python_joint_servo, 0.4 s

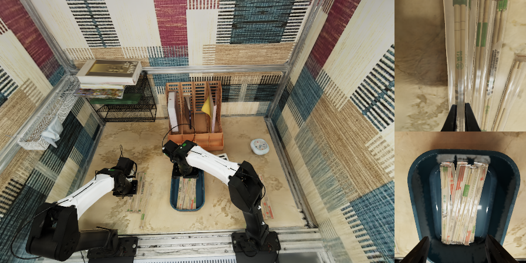R joints 50 113 98 -70 4 50, 264 -10 121, 9 3 -100, 0 -100 -3, 70. L joints -12 77 41 -46 -3 -13, 224 267 45, 12 3 -99, 3 -100 -3, 9. Camera -112 -59 915, 63 -1 -77, -3 -100 -1
right.servo_j([0.873, 1.966, 1.708, -1.229, 0.064, 0.871])
right.gripper.move(0.070)
left.servo_j([-0.216, 1.340, 0.721, -0.812, -0.059, -0.227])
left.gripper.move(0.009)

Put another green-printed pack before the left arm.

right.servo_j([0.874, 1.968, 1.693, -1.227, 0.094, 0.882])
left.servo_j([-0.152, 1.352, 0.661, -0.692, -0.027, -0.145])
left.gripper.move(0.000)
